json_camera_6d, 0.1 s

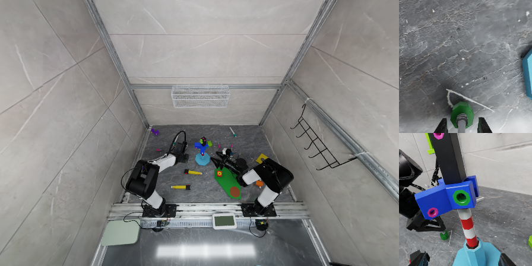R 108 160 848, -80 -45 38, 58 -46 67, 68. L -122 193 956, 12 20 97, 97 19 -16, 28. Camera 910, 0 -65 -76
{"right": {"position": [0.108, 0.160, 0.848], "rotation": [0.128, -0.762, -0.635, 0.581, -0.461, 0.671], "gripper": 0.068}, "left": {"position": [-0.122, 0.193, 0.956], "rotation": [0.214, -0.962, 0.168, 0.969, 0.188, -0.158], "gripper": 0.028}}

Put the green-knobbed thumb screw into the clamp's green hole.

{"right": {"position": [0.108, 0.160, 0.848], "rotation": [0.128, -0.762, -0.635, 0.581, -0.461, 0.671], "gripper": 0.069}, "left": {"position": [-0.122, 0.196, 0.957], "rotation": [0.215, -0.962, 0.169, 0.969, 0.189, -0.158], "gripper": 0.027}}
